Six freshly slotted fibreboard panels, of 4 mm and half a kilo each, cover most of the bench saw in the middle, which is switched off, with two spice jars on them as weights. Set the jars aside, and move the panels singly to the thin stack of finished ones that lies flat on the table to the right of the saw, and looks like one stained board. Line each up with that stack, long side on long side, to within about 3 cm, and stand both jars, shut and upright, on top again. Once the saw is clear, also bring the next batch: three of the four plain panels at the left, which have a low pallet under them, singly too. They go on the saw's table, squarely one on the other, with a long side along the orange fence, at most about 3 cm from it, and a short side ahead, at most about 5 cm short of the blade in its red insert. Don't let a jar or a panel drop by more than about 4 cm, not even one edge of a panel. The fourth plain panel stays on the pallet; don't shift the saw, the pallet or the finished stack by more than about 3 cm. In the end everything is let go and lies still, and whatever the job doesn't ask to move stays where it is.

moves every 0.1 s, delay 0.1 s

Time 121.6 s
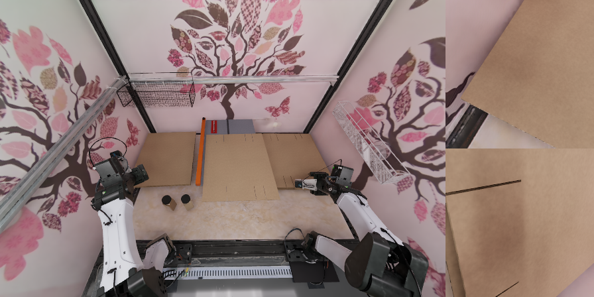C550 R611672342502574567498433574058 L398640333465565567588499547075

R493499483500500505500
R491512484495500507500
R491521484491501508500
R491523484490501508500
R492523484490501508500
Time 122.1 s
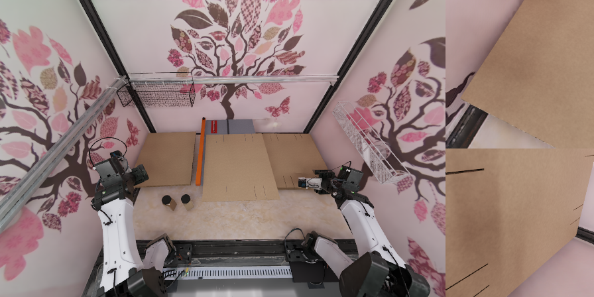C550 R611664342504566575495426567058 L398640333465565567588499547075

R491523484490501508500
R492522485491501508500
R493519487492501507500
R496512491494501505500
R498506496497501503500
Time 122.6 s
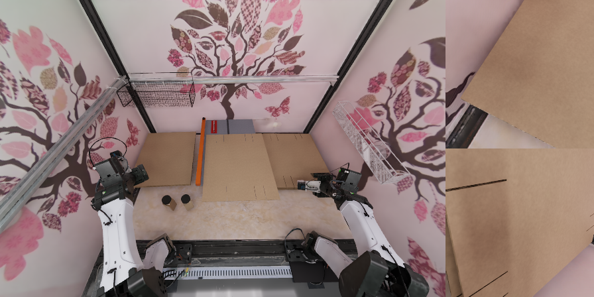C550 R609669338500572570499430572058 L398640333465565567588499547075

R499502498
hold
hold
hold
hold
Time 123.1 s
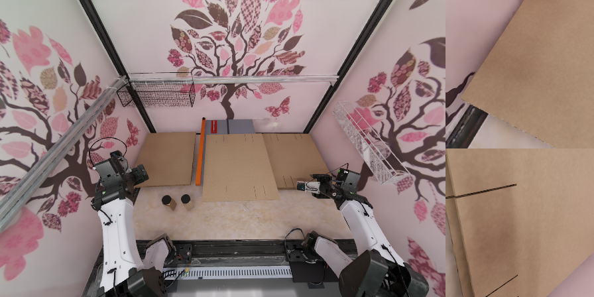C550 R609670338499573568501432573058 L398640333465565567588499547075

R497479508514499500500
R494459515528498501500
R489448514535498501500
R486444512537498501500
R473456504530497501500
R462468498522496502500
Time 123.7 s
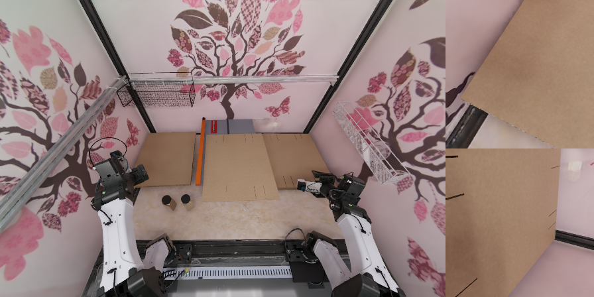C550 R606659339498550587502413550058 L398640333465565567588499547075

R445475493518492502500
R440478490515492501500
R439478490515493501500
R444476491514495502500
R452477491514499503500
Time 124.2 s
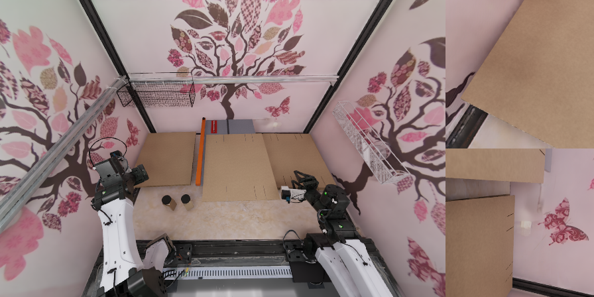C550 R573651333472529591494404529058 L398640333465565567588499547075

R458474490515502504500
R461474487514506506500
R464473485514508508500
R463476480512511509500
R462478476510513511500
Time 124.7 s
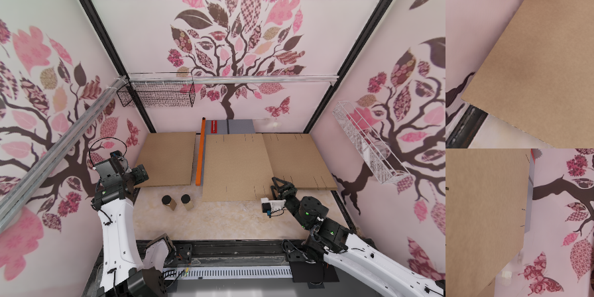C550 R550648324458521589490402518058 L398640333465565567588499547075

R456479468509512512500
R452478463508512513500
R450477463507511517500
R449475465505509521500
R465498483503510521500
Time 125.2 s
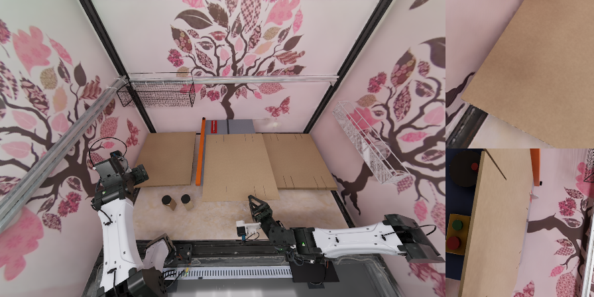C550 R523654307455518587483402511058 L398640333465565567588499547075

R480518497501511519500
R494532507501510510500
R502536508502509502500
R504516507502507504500
R503499505501506507500
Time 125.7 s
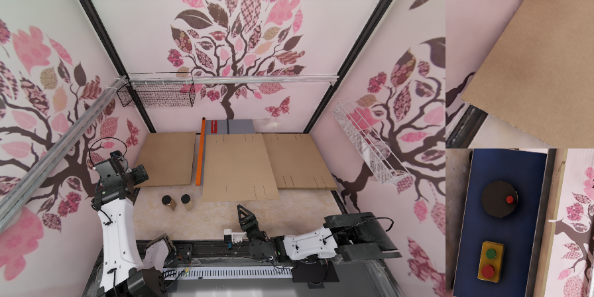C550 R515669304459516590483402509058 L398640333465565567588499547075

R503488504501505509500
R503488504501505508500
R504488503501505507500
R504489503502505506500
R503491502501504505500
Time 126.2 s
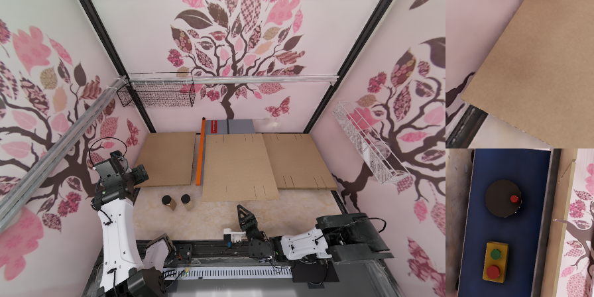C550 R515670304460515590486401510058 L398640333465565567588499547075

R502493501501503504500
R501496501
R500497500
R499498499
R498499499
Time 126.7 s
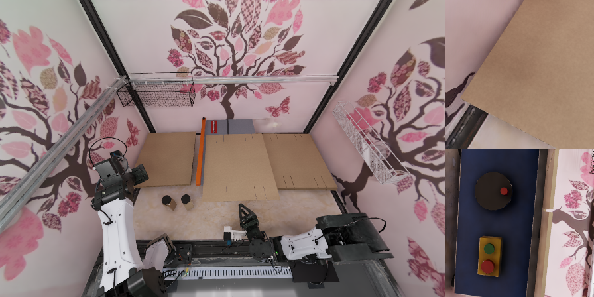C550 R516668305463512592490401509058 L398640333465565567588499547075

R498499499
R498500499
R498500499
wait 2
R494496510500496499500
R489493520500493499500
R491490531501495500500
R493489535501496501500
R494488523502498504481
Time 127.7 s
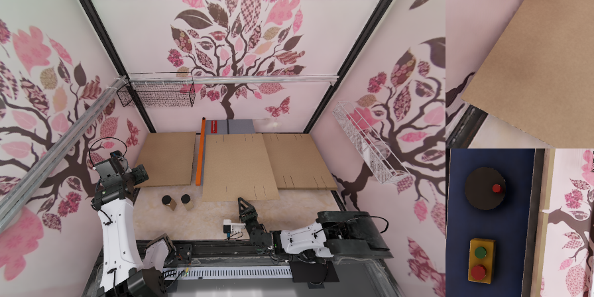C550 R516666313463512592490401509058 L398640333465565567588499547075

R495488512502499506481
R494490502503498506470
R495492500503498505480
R495496500503498504470
R496496500503498504480
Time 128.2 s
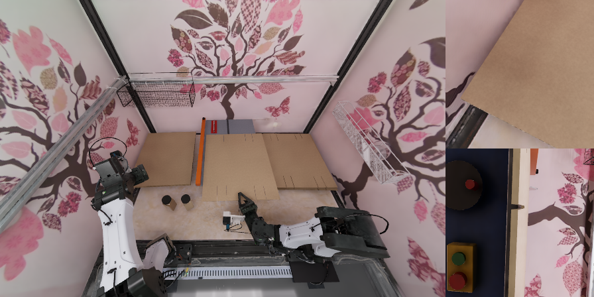C550 R516663318464508593494400507014 L398640333465565567588499547075

R497497500502498502494
R498506499502498495500
R498494499503498497500
R498482499504498498500
R498483499504498498497
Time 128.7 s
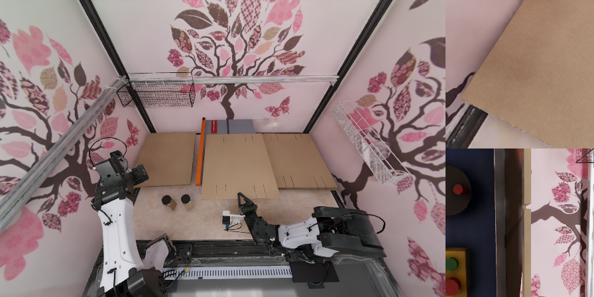C550 R515660318464505593499400505004 L398640333465565567588499547075

R497486499504498498497
R496488499503498499497
R496489499503498500497
R496489500503498501497
R496489500503498501497
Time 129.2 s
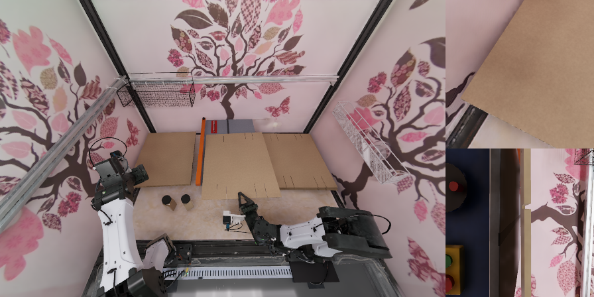C550 R516659318463505593496400504004 L398640333465565567588499547075

R496489500503499502497
R497489500502499503497
R497490500501499504497
R498490500501499505497
R499491500501500505497
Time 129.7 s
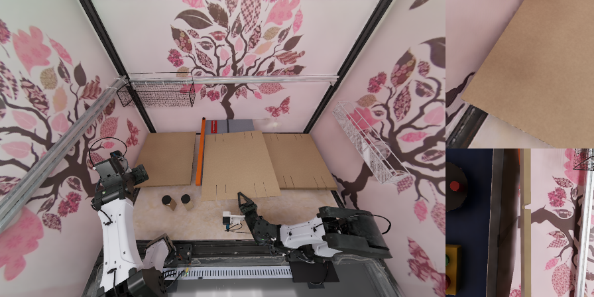C550 R515659318462505592492400502004 L398640333465565567588499547075

R500491501501501505497
R500491501500501506497
R500492501500501505497
R500494500500500504497
R501497500
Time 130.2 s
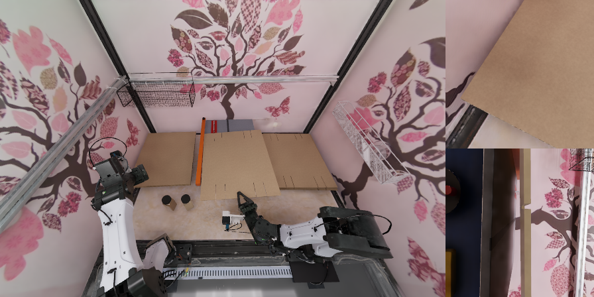C550 R515657318462503592495400502004 L398640333465565567588499547075

hold
R501502500
R501503500
R501503500
R501503500
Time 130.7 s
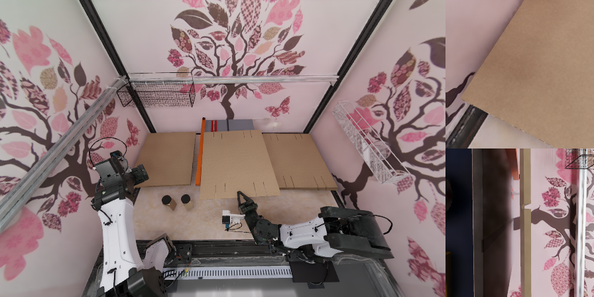C550 R515656318462502592498400502004 L398640333465565567588499547075

R501503500
R501503500
R501503500
R501503500
R500499508500498497497
R498495516500495495497
R508483531501494497497
R515474540502494499497
R535473536503493501497
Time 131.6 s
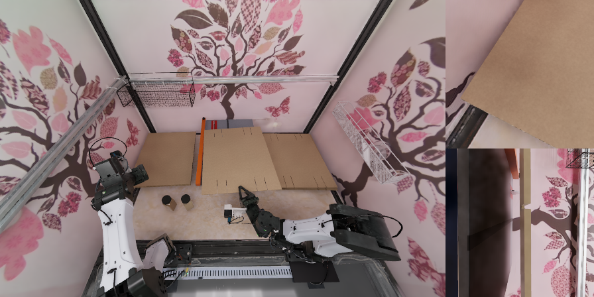C550 R517653325460503592498400502004 L398640333465565567588499547075

R550478528503491502497
R561485516504488501497
R563488510505487500497
R557485506508486500497
R551480503510485500497
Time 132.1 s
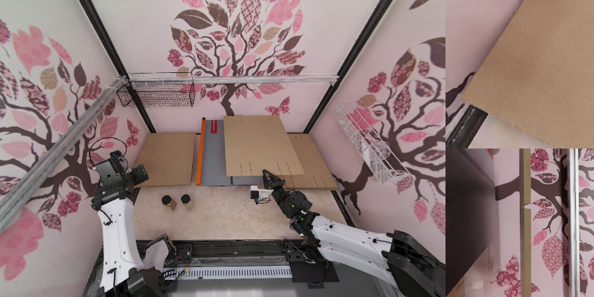C550 R552645340464498593502400499004 L398640333465565567588499547075

R544478499512484498497
R541475496514483497497
R541480493513484495497
R544483492512485494497
R553490493509488494497
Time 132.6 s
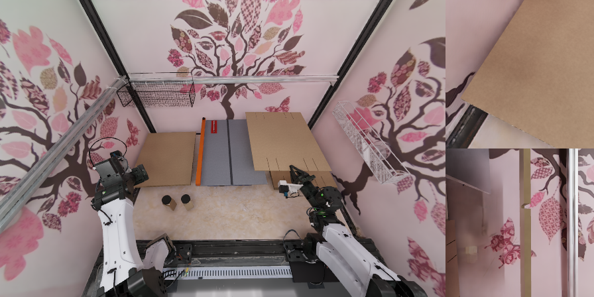C550 R582646344466497594503400498004 L398640333465565567588499547075

R561495496507491494497
R557497498506494493497
R551495501507496491497
R529500502510495486497
R512510502509494483497
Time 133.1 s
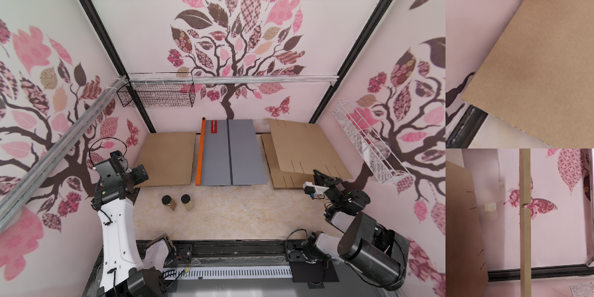C550 R610654344473502596510401505004 L398640333465565567588499547075

R497523500506493484497
R493531499504493486497
R492536497501495489497
R493539496499496492497
R492537495495497498497
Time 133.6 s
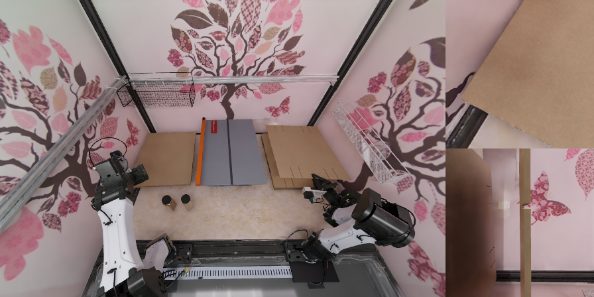C550 R612668345468506595502400507004 L398640333465565567588499547075

R492534495492497503497
R492529494491498505497
R492528494489498507497
R493530494487500510519
R494533493483503515519
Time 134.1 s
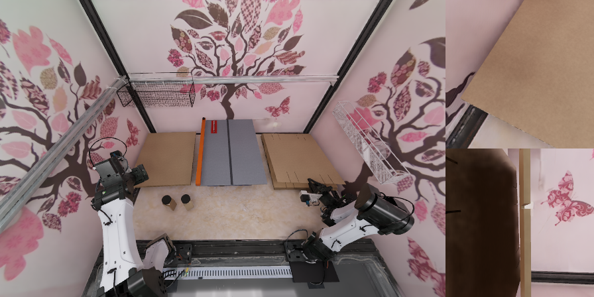C550 R611677344468513594502401514006 L398640333465565567588499547075

R495540490473509515520
R495546487465513513507
R496545483460517508511
R495552479455519508508
R494556475449520507513
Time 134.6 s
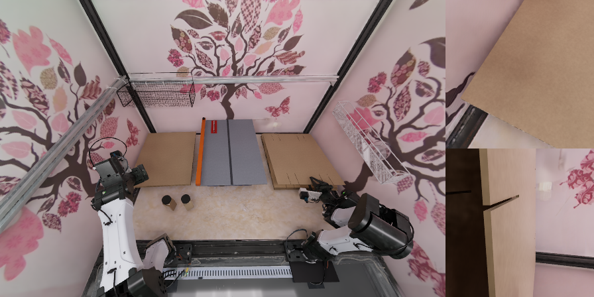C550 R614678344482528594501404528033 L398640333465565567588499547075

R494556471446520506510
R491554469444515505512
R489552465442511505508
R488548468442506506510
R487543470443502507507
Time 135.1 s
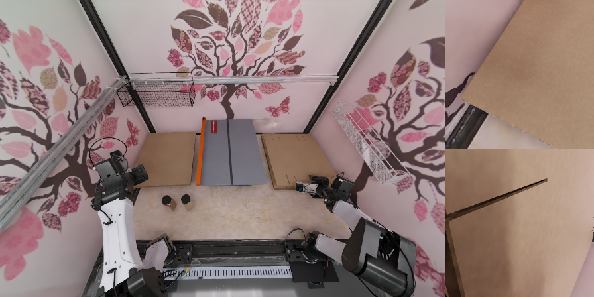C550 R614681345501565576502424565053 L398640333465565567588499547075

R486539468456500508500
R484533463470499509500
R481532453477499510500
R481530452479500510500
R479529451479500511500
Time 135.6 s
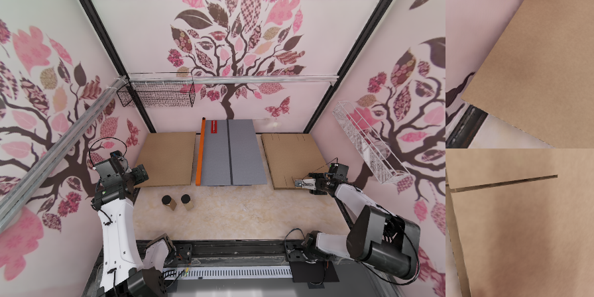C550 R615683344501583556501444583058 L398640333465565567588499547075

R477535446477500513500
R478523455484499513500
R480508467492499511500
R481491477500498510500
R483484482504497509500
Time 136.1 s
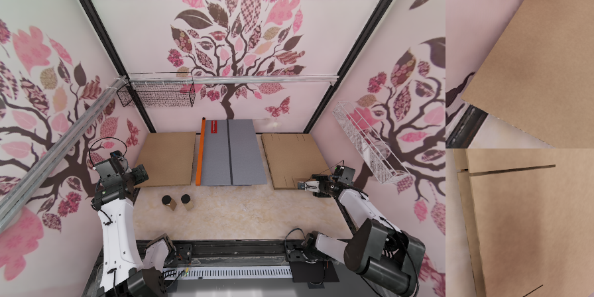C550 R615676340503579562499438579058 L398640333465565567588499547075

R488485484504498507500
R491486487504499505500
R489501488498499507500
R488515488493499509500
R487526487488498511500
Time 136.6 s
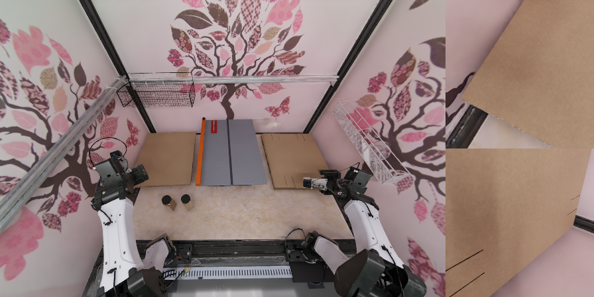C550 R617661341507564577494424564058 L398640333465565567588499547075

R487530486487499512500
R488530486487499512500
R487530486486499512500
R488529486487500511500
R489523486489500509500
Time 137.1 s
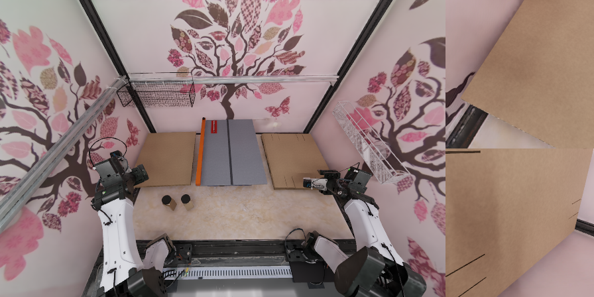C550 R616663341504566575496425566058 L398640333465565567588499547075

R491516488492500507500
R493513490493500505500
R495510492495500504500
R497507495496501502500
R499504498
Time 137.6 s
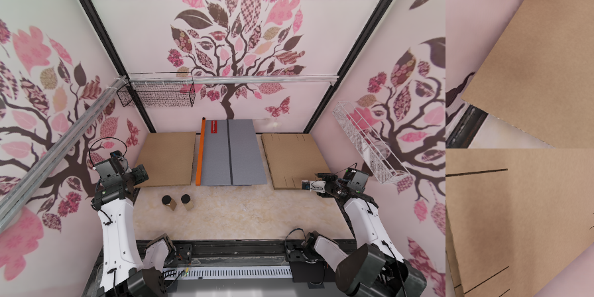C550 R614667338500572570500430572058 L398640333465565567588499547075

R500502499
hold
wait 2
R498494492497503502500
R495487483493506506500
R478475479494513513500
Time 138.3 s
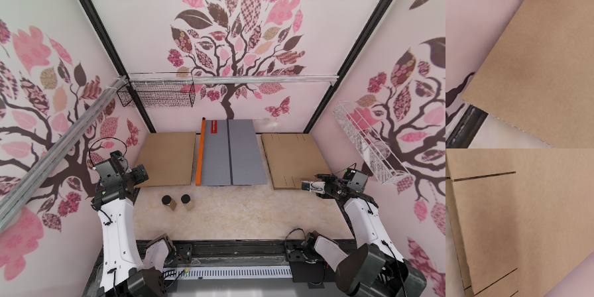C550 R613668336499574567504433574058 L398640333465565567588499547075

R463464478496518519500
R445469480498521524500
R440479480498524528500
R439488482497523529500
R442490483496523528500
